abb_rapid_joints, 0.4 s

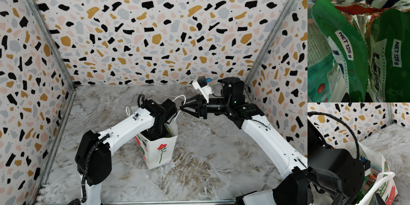R joints 14 82 74 -21 -59 -2, 325 -68 323, 21 94 -25, 87 -30 -39, 36. L joints -45 111 99 -77 0 -70, 264 41 138, 2 -3 -100, 43 -90 4, 16. Camera -115 58 883, 63 -1 -77, -2 -100 0
T_ROB_R: MoveAbsJ [14.3,82.4,73.6,-20.9,-59.5,-2.2], vmax, fine, tool0;
T_ROB_R: g_MoveTo 36.1;
T_ROB_L: MoveAbsJ [-45.1,110.7,99.5,-77.0,0.3,-70.1], vmax, fine, tool0;
T_ROB_L: g_MoveTo 16.1;

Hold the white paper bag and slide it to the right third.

T_ROB_R: g_MoveTo 35.7;
T_ROB_L: MoveAbsJ [-45.0,110.4,99.2,-76.1,0.5,-70.0], vmax, fine, tool0;
T_ROB_L: g_MoveTo 12.7;
